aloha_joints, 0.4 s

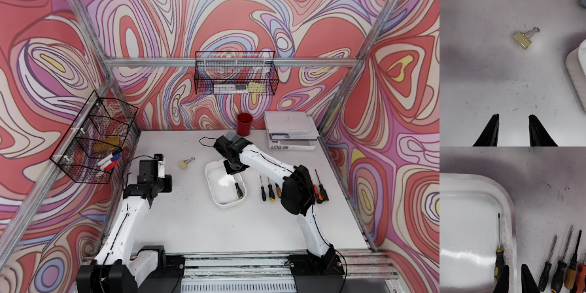R joints 43 130 118 -70 18 25, 384 -21 114, 32 -14 -94, 23 -95 23, 13. L joints 0 61 46 -37 0 1, 296 296 164, 63 -1 -78, -1 -100 1, 31. Camera -129 68 898, 64 -1 -77, -1 -100 0
[-0.004, 1.063, 0.806, -0.640, 0.006, 0.015, 0.33, 0.755, 2.261, 2.060, -1.226, 0.313, 0.444, 0.14]

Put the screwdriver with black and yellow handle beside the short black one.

[-0.004, 1.063, 0.806, -0.640, 0.006, 0.015, 0.33, 0.787, 2.363, 2.175, -1.310, 0.349, 0.475, 0.13]
